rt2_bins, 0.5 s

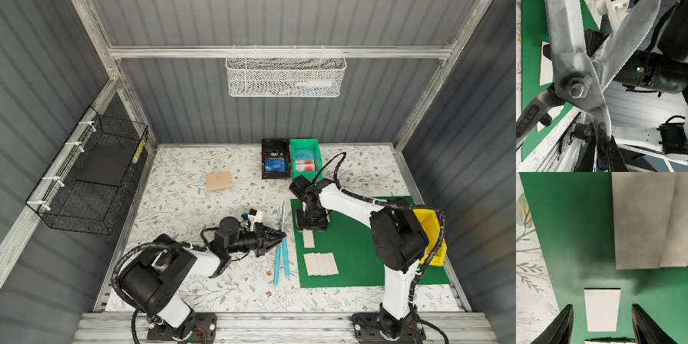R 304 -104 31, -1 -1 -100, 1 -100 1, 53. L 233 2 128, 20 -97 -16, 20 -12 97, 13. Camera -108 61 900, 61 2 -79, 0 -100 -2

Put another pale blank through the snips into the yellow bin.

0 128 128 123 128 128 128 115 128 128 128 128 128 128 255
